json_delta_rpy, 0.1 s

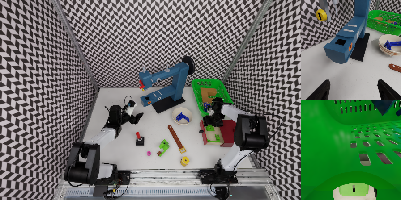R 314 -343 42, 6 -2 -100, -6 -100 1, 70. L 365 164 170, 69 -63 -35, -68 -74 -1, 74. Camera -120 72 884, 63 1 -78, -1 -100 -2

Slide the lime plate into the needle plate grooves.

{"right": {"position": {"x": -0.2, "y": -0.3, "z": -0.2}}}
